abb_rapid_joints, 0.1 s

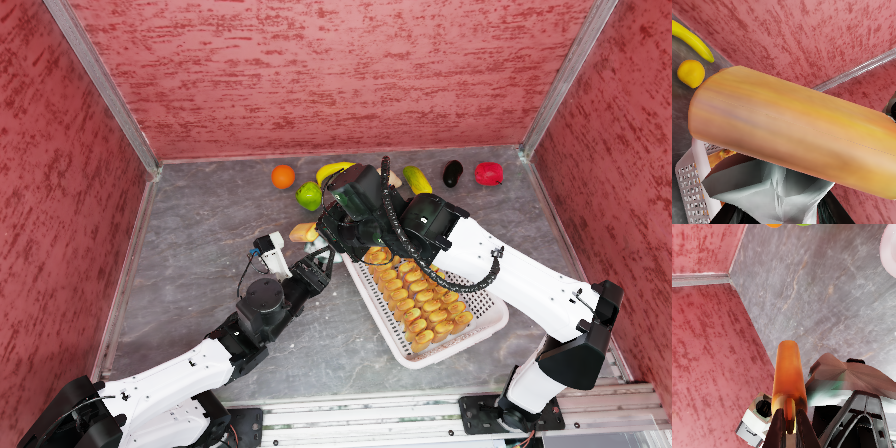R joints 53 96 102 -50 2 91, 284 59 294, 46 55 -70, -43 -55 -72, 5. L joints -47 63 24 34 -12 -63, 274 60 222, 81 -58 -9, -21 -44 87, 41. Camera -107 44 890, 56 -1 -83, -5 -100 -2
T_ROB_R: MoveAbsJ [53.2,96.2,102.3,-50.2,2.1,90.6], vmax, fine, tool0;
T_ROB_R: g_MoveTo 5.1;
T_ROB_L: MoveAbsJ [-46.6,62.8,23.7,34.1,-11.5,-62.8], vmax, fine, tool0;
T_ROB_L: g_MoveTo 40.8;

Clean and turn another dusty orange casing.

T_ROB_R: MoveAbsJ [53.3,94.7,102.2,-54.0,3.1,90.5], vmax, fine, tool0;
T_ROB_R: g_MoveTo 0.0;
T_ROB_L: MoveAbsJ [-46.6,62.8,23.8,34.2,-12.4,-63.0], vmax, fine, tool0;
T_ROB_L: g_MoveTo 30.0;
